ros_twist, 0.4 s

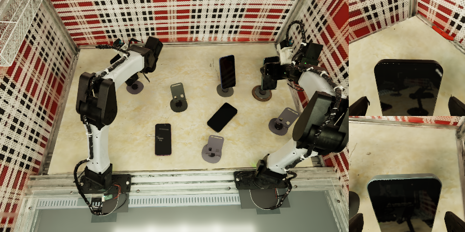R 435 -405 154, 73 11 -67, 13 -99 -2, 93. L 478 242 157, 50 68 -53, 81 -59 0, 93. Camera -143 24 829, 47 0 -88, -2 -100 -2

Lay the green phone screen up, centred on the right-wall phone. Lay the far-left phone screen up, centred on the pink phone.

right_twist: {linear: {x: 0.022, y: 0.004, z: -0.019}, angular: {x: 0.00, y: 0.00, z: 0.03}}
right_gripper: {position: 0.094}
left_twist: {linear: {x: 0.013, y: 0.020, z: -0.014}, angular: {x: -0.02, y: -0.01, z: 0.02}}
left_gripper: {position: 0.094}
